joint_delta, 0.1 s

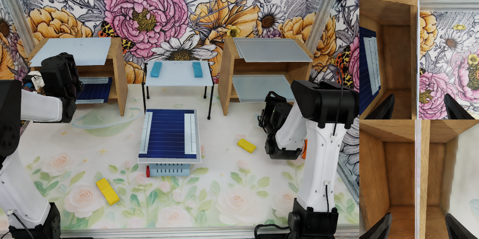R joints -4 121 37 82 7 90, 478 -352 108, 98 -18 -3, -3 0 -100, 71. L joints 0 93 47 45 -15 -90, 482 345 257, 97 26 -2, 2 1 100, 71. Camera -246 11 664, 75 -3 -66, -3 -100 2

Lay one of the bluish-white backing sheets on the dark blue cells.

R501498500505502499499 L500500500500500500499
